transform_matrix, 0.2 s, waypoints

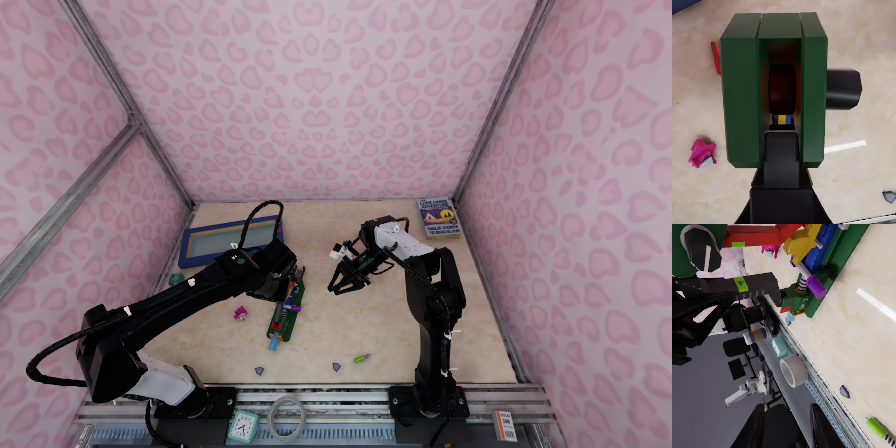R 257 -65 153, -44 76 -47, 10 -48 -87, 32. L 249 99 156, 30 -6 -95, -20 -98 0, 22. Camera -114 -80 884, 64 1 -77, 0 -100 -2
right matrix: 0.892 0.098 -0.441 0.257 0.430 -0.485 0.762 -0.065 -0.139 -0.869 -0.475 0.153; gripper: 0.032
left matrix: 0.933 -0.201 0.298 0.249 -0.191 -0.980 -0.061 0.099 0.304 0.000 -0.953 0.156; gripper: 0.022

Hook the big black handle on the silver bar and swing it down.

right matrix: 0.892 0.096 -0.442 0.257 0.430 -0.485 0.762 -0.065 -0.141 -0.869 -0.474 0.153; gripper: 0.033
left matrix: 0.925 -0.201 0.322 0.251 -0.189 -0.980 -0.069 0.097 0.329 0.003 -0.944 0.152; gripper: 0.000
